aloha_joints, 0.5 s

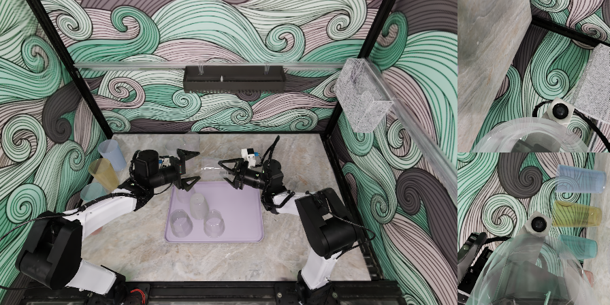R joints 21 101 43 57 -48 85, 362 -31 208, 36 93 1, 9 -3 -100, 71. L joints -20 86 49 18 33 -98, 371 61 212, 54 -80 -27, 40 -4 91, 95. Camera -129 -58 877, 65 0 -76, 0 -100 -1
[-0.355, 1.498, 0.850, 0.316, 0.581, -1.707, 0.99, 0.370, 1.757, 0.756, 1.004, -0.834, 1.488, 0.74]

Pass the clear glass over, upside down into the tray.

[-0.347, 1.575, 1.125, -0.183, 0.402, -1.328, 1.00, 0.321, 1.463, 0.859, 0.100, -0.865, 0.913, 0.57]
